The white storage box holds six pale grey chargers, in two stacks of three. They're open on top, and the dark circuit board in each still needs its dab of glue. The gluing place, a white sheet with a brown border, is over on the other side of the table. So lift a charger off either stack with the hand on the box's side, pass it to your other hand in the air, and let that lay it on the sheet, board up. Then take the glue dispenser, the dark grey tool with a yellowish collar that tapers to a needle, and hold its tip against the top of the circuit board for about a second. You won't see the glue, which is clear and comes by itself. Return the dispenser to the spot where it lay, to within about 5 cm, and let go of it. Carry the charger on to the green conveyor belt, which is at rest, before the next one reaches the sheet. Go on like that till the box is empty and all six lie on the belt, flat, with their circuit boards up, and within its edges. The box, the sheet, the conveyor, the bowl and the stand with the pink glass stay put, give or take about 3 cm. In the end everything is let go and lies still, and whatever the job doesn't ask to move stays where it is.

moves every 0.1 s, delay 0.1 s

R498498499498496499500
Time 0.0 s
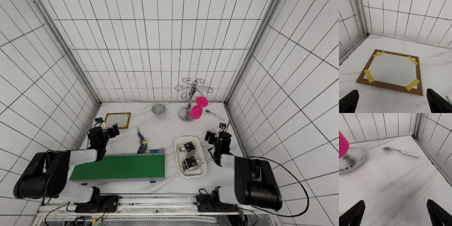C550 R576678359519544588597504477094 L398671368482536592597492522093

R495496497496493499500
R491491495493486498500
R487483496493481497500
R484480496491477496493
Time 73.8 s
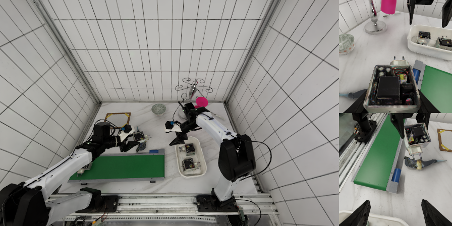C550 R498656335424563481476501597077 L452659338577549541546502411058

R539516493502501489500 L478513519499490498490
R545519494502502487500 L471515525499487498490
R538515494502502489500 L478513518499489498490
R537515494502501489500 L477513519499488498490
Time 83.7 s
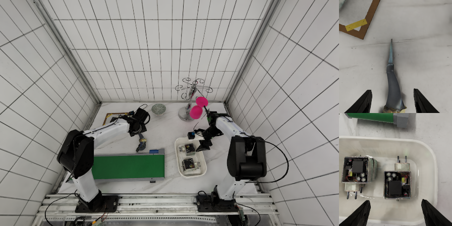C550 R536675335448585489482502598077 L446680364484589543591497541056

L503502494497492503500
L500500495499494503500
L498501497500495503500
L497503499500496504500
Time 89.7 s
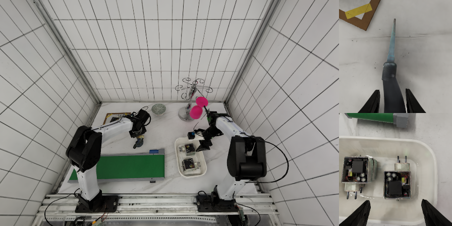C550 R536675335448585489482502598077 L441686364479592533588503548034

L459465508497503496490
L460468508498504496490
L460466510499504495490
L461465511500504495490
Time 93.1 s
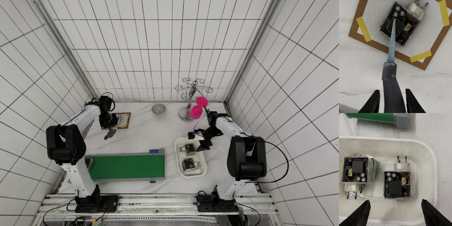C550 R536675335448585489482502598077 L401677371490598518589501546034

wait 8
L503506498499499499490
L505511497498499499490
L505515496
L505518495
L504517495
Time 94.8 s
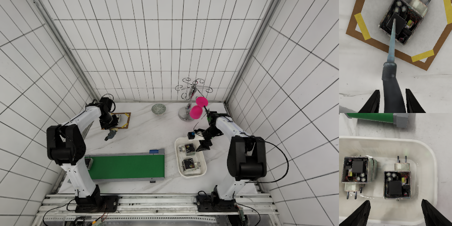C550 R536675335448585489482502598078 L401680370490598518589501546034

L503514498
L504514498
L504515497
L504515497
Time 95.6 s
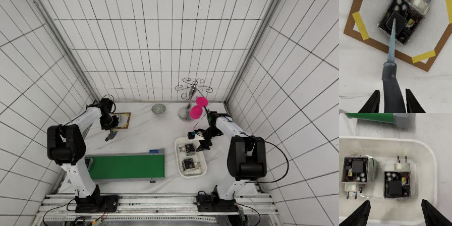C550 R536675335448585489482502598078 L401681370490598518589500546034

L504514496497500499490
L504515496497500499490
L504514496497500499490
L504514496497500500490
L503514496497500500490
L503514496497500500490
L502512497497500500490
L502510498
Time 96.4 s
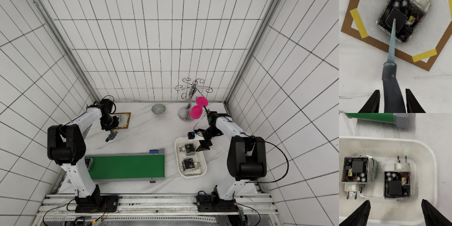C550 R536675335448585489482502598078 L402683369491598517589500546034

L502508499
L502507499
L501504499
L500504499
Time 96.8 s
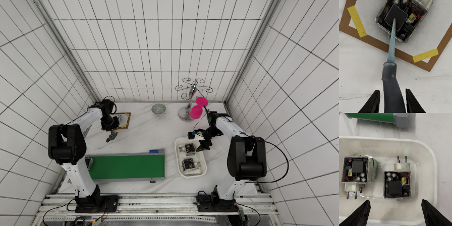C550 R536675335448585489482502598078 L402684369491598517588500547034

L500504499
L500504499
L500504499
L500503499
L500503498
L500502498
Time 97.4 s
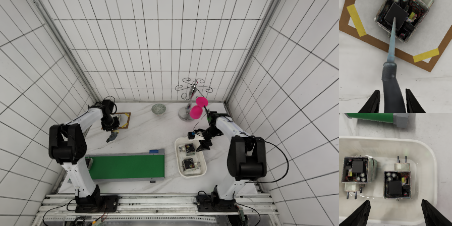C550 R536675335448585489482502598078 L402684370490598517588501547034

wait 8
L501490498
L502480496
L515471494502500501490
L527462492503500501490
L540465493507500502490
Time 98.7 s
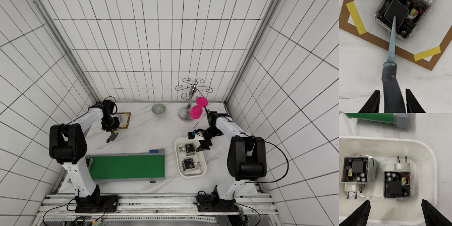C550 R536675335448585489482502598078 L403685368490598514589503546034

L546468496511499502490
L544472501514497502490
L538477503515495503490
L536479507516494504490
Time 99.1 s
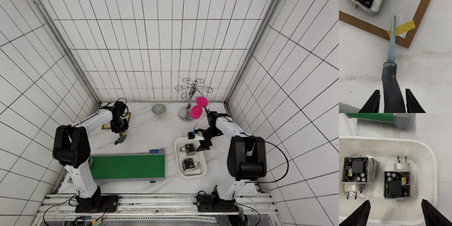C550 R536675335448585489482502598078 L420683364489598515591504541034

L535478509517494504490
L537478510518494503490
L537479511518494503490
L535482510518494503490
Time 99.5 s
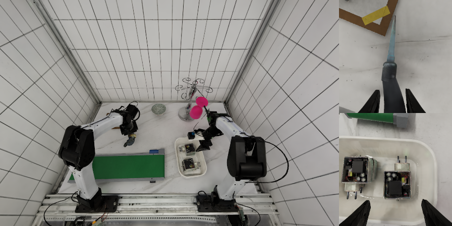C550 R536675335448585489482502598078 L434685363485596522591505541034

L530493510516494502490
L525506510514494502490
L517512510512494502490
L509517510510494502490
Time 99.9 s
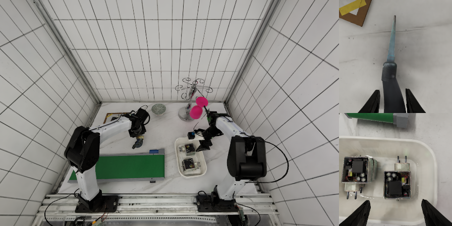C550 R536675335448585489482502598078 L445688362483594530591503541034

L503516512510495501490
L501510514510495500490
L501506515510496499490
L502500515510497499490
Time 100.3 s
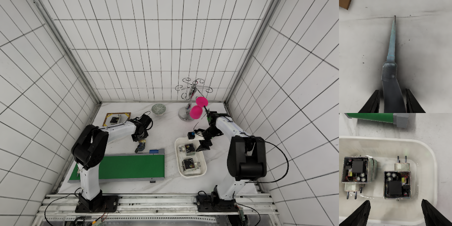C550 R536675335448585489482502598078 L446698361480593531590505543034

L502500513508497499490
L501499510506498499490
L500499508505498500490
L500499507504498500490
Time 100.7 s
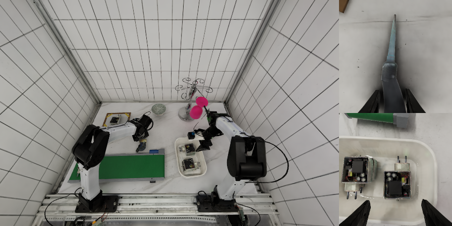C550 R536675335448585489482502598078 L447698362481592534590502544034

L500499507504498500490
L500499507504498500490
L500499507504498500490
L500499507504498500521
L500499507504498500521
L500499505503498500516
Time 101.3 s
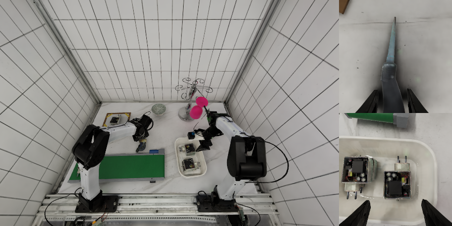C550 R536675335448585489482502598078 L447698364481591536589501545046

L498499499
L498500496
L498500496
L498500496
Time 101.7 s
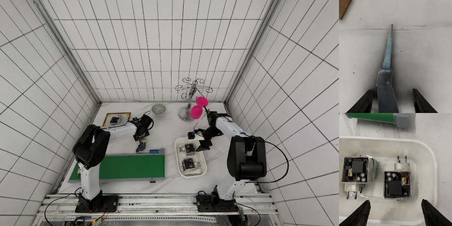C550 R536675335448585489482502598078 L447698365481590539589499546054

L498500496
L499489497
L499478497
L497457499
L498437504501502499500
L487437514503506497505
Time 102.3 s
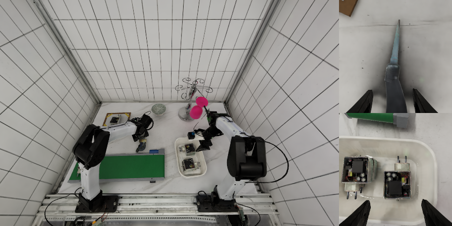C550 R536675335448585489482502598078 L446696363478591534589505546054

L475448519504510496505
L465466519502512497500
L462481519500515498505
L467489518499518498505
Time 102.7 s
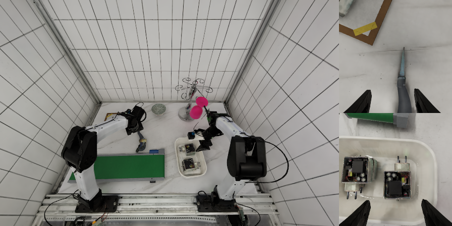C550 R536675335448585489482502598078 L436684368480591536590503543059

L470490520500520497500
L470488525502520497505
L470488527503521497505
L470489528504521497500
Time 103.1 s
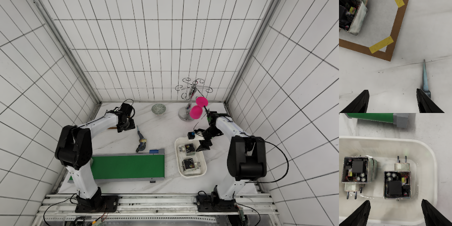C550 R536675335448585489482502598078 L423685372485593533595505531066

L471490531504521496505
L471491533504521496505
L470493534504521497500
L472493531504521497500
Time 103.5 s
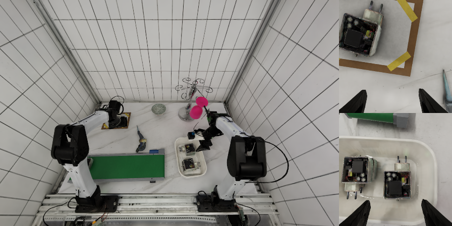C550 R536675335448585489482502598078 L409685378491594533598503518071

L475492528504519497500
L481492524504518497500
L488491519504515497500
L491492517503513497506
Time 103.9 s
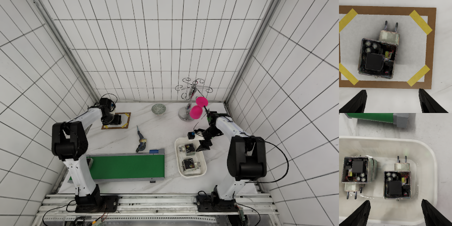C550 R536675335448585489482502598078 L399686384496594533600502505071

L493491515503511498506
L493491515504510498500
L494491513504509498500
L495491513504507497500
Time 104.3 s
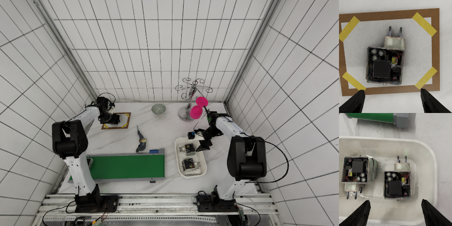C550 R536675335448585489482502598078 L395687386499595533600502498076

L496491514504507497500
L496491513504506497500
L495491513504506497500
L496491512504506497500
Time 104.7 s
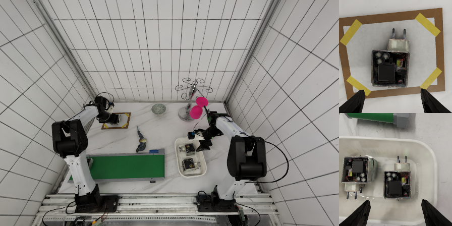C550 R536675335448585489482502598078 L393687387500595532600502494076

L498490512505505497500
L501490510505504497500
L502490510505504497500
L502490510505503498500
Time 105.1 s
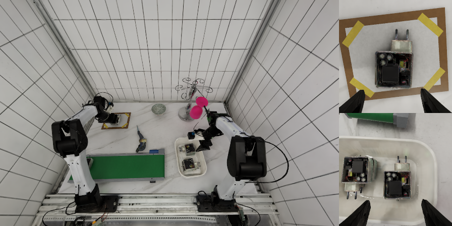C550 R536675335448585489482502598078 L392687388501595532600502492076

L502490510505503498500
L501491509504503498500
L501492508504502499500
L500495505
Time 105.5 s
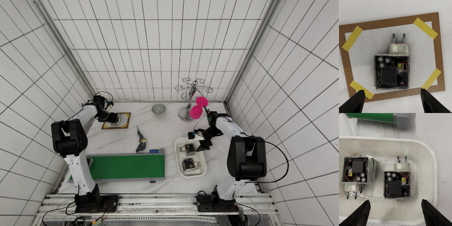C550 R536675335448585489482502598078 L392686389503594534599500490076

L500499502
hold
hold
hold
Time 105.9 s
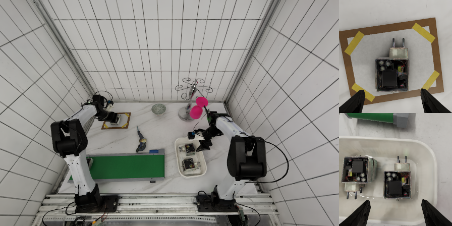C550 R536675335448585489482502598078 L392685390504593536599500489076

hold
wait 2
R494508501501500497500 L500508503
R488515501501500494500 L501516508499499500500
R486524501501500493500 L501523511
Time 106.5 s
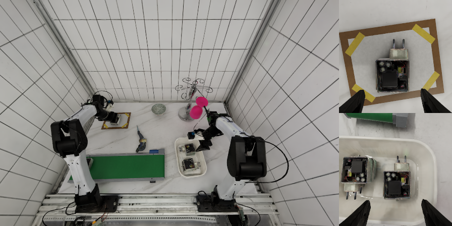C550 R536676335448585489483502598078 L392685391504593536599500489076

R487529501502500494500 L501529513
R493528504502501495500 L502523512
R497526505502502496500 L502515513
R498522506502501497500 L501508512
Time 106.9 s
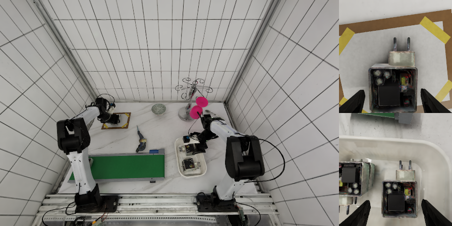C550 R532683334452587489482502598078 L392694392504594533599499489076

R498521504 L501505512503499500500
R499517503 L501504509
R499512502 L502502507
R500510501 L502501505
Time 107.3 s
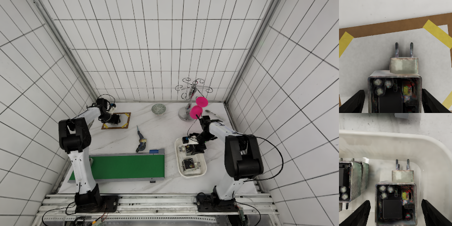C550 R531686335452587491483501599078 L392696394504594535599500489076

R500509499 L502501505
R500509499 L502501504
R500509498498499498493 L503501504500499500496
R500508498498500498493 L502501503
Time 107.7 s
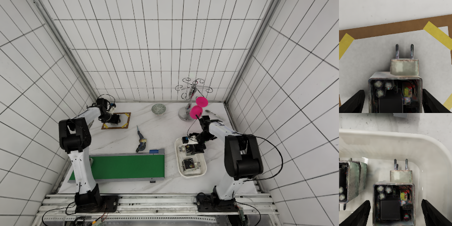C550 R531687335452587491483500598076 L391696395504593536599500489076

R501505499 L502501502
R501502500
hold
hold
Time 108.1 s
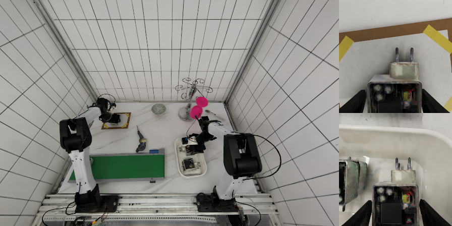C550 R531688335454588490483502598071 L392696396504593536600499490073

R500500500500500500495 L499500499500500501494
R500500500500500500495 L499500499500500501494
hold
hold
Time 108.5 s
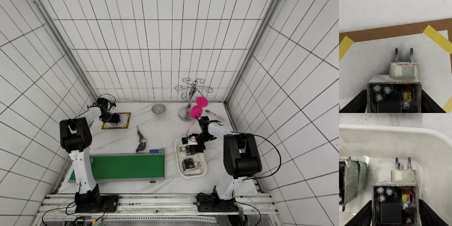C550 R531688335454588490483502598067 L392696396504593536600500490068

hold
hold
R500500500500500500479 L500501499500500500477
R500500500500500500479 L500501499500500500477
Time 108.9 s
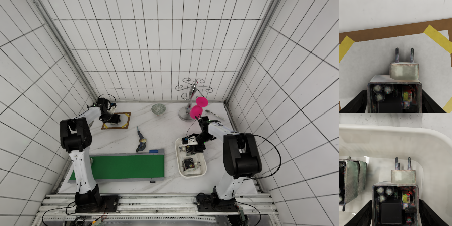C550 R531688335454588490483502598063 L392696396503593536600500490063

R500500501500500500487 L500501499500500500488
R500500501500500500487 L500501499500500500488
R500500501500500500487 L500500499499500500488
R500500500
hold
R500488499 L500489499
R500477497 L500478499
R500459494 L500458494
R499442492 L500438491
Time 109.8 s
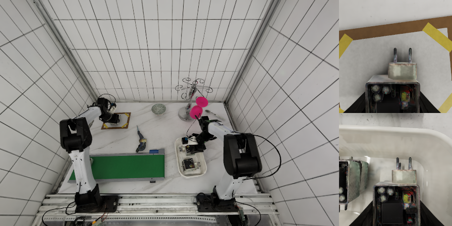C550 R531687334454588489483504598059 L392696395503594534600500490058

R499442491 L501438480503499500490
R499451489 L501441470505498500490
R500464486 L501450461506498500490
R499473486 L501466458504498500490
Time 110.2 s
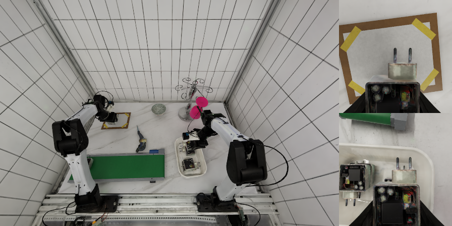C550 R531674335454589491483501599059 L393684387504595532600499490058

R499475490 L500476460504498500490
R499474492 L498480463505497500490
R499477494 L496480478506497501490
R499481496503500501490 L495478480508497501490
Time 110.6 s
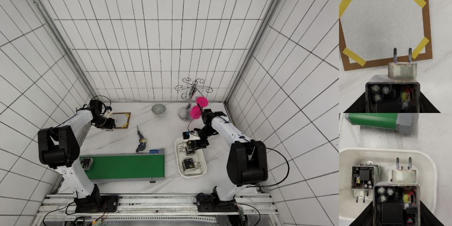C550 R531670332455588488483504598059 L395681371504596529600498491058

R499484496503500501490 L496478477508497501490
R499485497503500501490 L497480465507496501490
R499485497503500501490 L496479477506497501490
R499485498503500501490 L496479478507497501490
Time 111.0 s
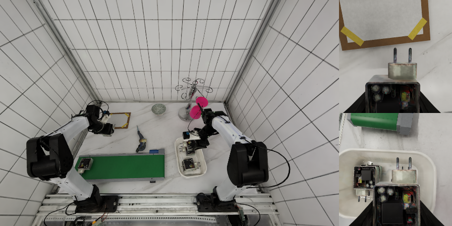C550 R531669332455588488483504598059 L396680360503595530600499492058

R499487498503500501490 L496481475506497501490
R499492499 L497485462504496500490
R499498499 L496484474505497500490
L497484474505497500490
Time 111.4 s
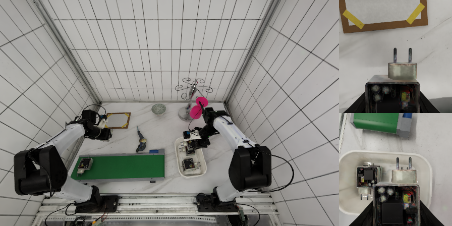C550 R531666331454589491483501599059 L396677350502595532600500494058

L498487469504497500490
L500488460503497500490
L499487471503497500490
L499487471503498500490
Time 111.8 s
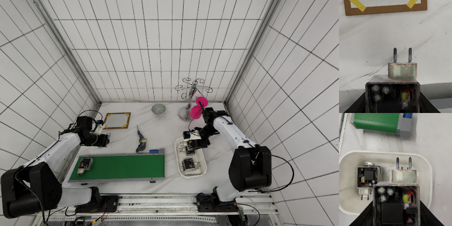C550 R531666331454589491483502599059 L396676339501594534600500496058

L499490467502498500490
L500492457
L501491468
L502492468501499499490
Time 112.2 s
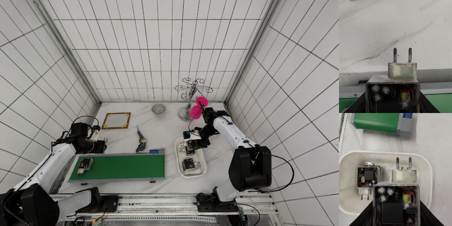C550 R531666331454589491483502599059 L396674328500594535600501499058

L502494465
L503494456501499499490
L503493467
L505495468
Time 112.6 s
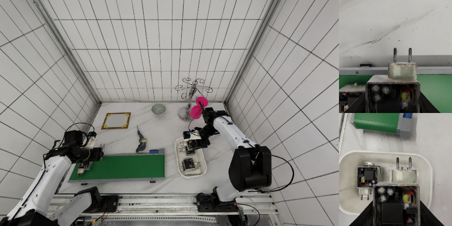C550 R531666331454589491483502599059 L396672317498593536600501502058

L505499469499501498490
L505501467
L505499472
L505504480
